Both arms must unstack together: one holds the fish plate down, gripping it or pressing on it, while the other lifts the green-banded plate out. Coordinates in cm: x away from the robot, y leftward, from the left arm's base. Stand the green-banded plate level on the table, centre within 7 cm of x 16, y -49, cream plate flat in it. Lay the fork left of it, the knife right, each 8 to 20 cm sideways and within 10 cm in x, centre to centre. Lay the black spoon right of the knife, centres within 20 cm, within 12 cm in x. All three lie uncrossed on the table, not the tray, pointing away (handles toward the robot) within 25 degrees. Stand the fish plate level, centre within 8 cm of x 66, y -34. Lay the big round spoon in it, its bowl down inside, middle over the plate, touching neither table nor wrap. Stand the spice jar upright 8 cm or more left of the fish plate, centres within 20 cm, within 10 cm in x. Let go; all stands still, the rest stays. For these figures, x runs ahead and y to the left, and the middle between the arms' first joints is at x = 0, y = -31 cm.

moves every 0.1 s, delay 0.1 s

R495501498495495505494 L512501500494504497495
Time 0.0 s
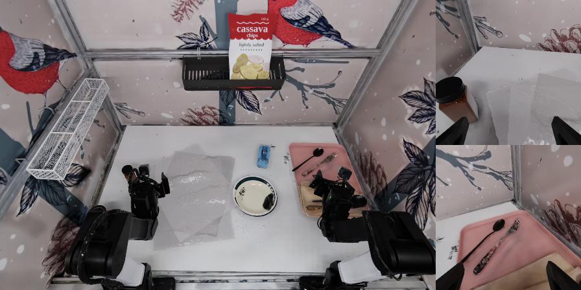C550 R611691372534520592593509464092 L436694373479529593598503521092

R489501497490491509494 L523501501488509494495
R485500496486487513490 L533499502483512492491
R483501497484486516493 L538498504481514490494
R480511496480484517490 L540507500477515490491
R478519493477483518493 L540515495474516490494
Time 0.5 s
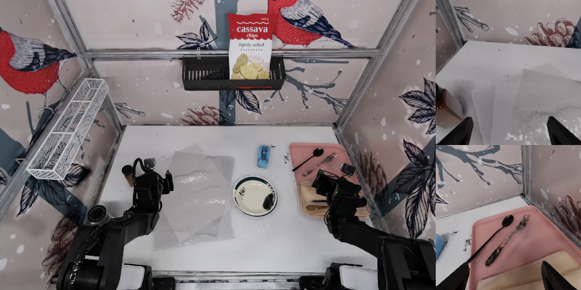C550 R608687372520532593595516474078 L446692375493543590600498509079

R477519491477483518490 L540515492473516490492
R476513490478483519493 L541511492474516489495
R476508490480483519490 L542509493475516489491
R475505490480483519493 L542511492474516489494
R475504489481483519490 L542513490473516489491
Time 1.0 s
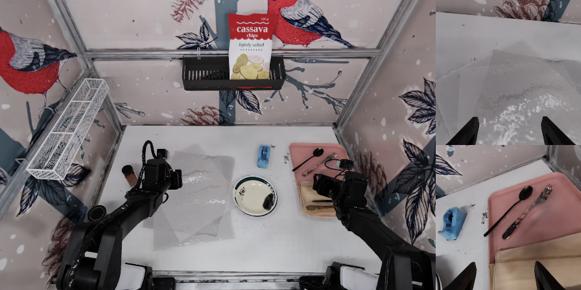C550 R601691370494556583594531487062 L460693376515566574599487492066

R475505488480482519493 L542510489473516489494
R475507487480482519490 L542508489474516489491
R475506486480482518493 L542506489474516489494
R474503486481481518490 L542506488475516489492
R475501486482481518493 L541505487475516489495
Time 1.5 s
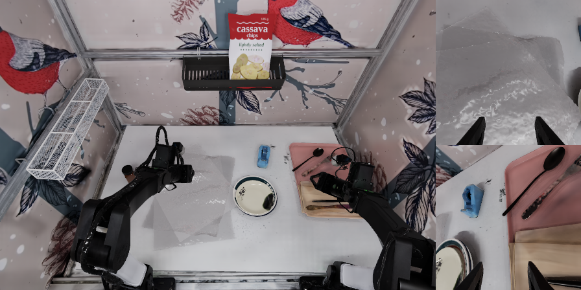C550 R594693368467569565587548494047 L474695377534580548594472481053

R475500486482481518490 L541504486474516489492
R475500484482482518493 L541503486474516489494
R475499483482482519490 L541502485475517489491
R476497483482482519494 L541501483475517488494
R476496483482482519490 L540501482474517488491
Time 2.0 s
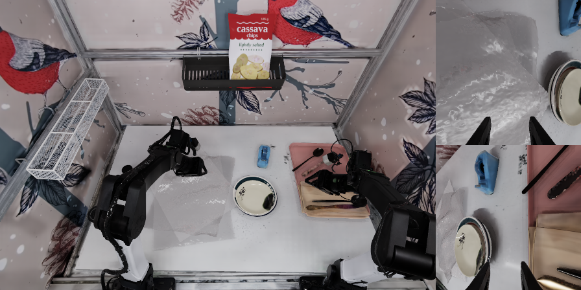C550 R587694366442571540577563499032 L489697378550585519586455476041

R475496482482482520493 L540499482474518488494
R474496481482483519490 L539501481475517489492
R474496481483485518493 L535501479476516490494
R477495482486487516500 L530501477479513491500
R476496485489490513500 L522503478483509493500
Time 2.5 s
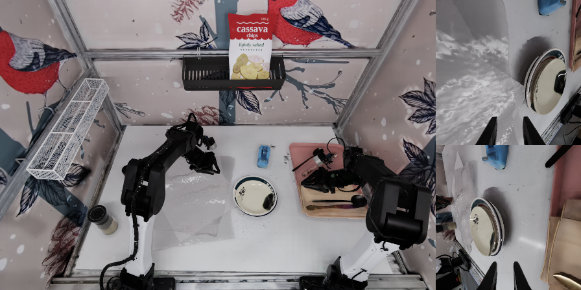C550 R582696364426565516566575498020 L503699379559580490576440473030

R478497488492493511500 L516504478487506495500
R480497490494495509500 L513504482491504496500
R483497493495497507500 L512504487493504496500
R485499494495498507500 L512505489494503496500
R485501494495498506500 L511508490494503496500
